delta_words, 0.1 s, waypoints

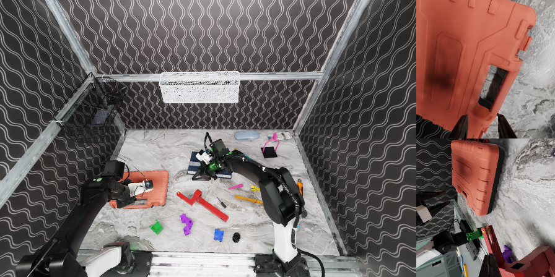R -81 734 400, -83 55 -14, 52 83 18, 0. L -350 748 325, 3 96 28, 34 26 -91, 33. Camera 870, -2 75 66, 100 3 0

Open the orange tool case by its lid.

R left 49 down 9 away 7 tipnear 2 ccw 2 tipleft 6 L left 5 down 16 near 12 cw 8 tipleft 4 close 1
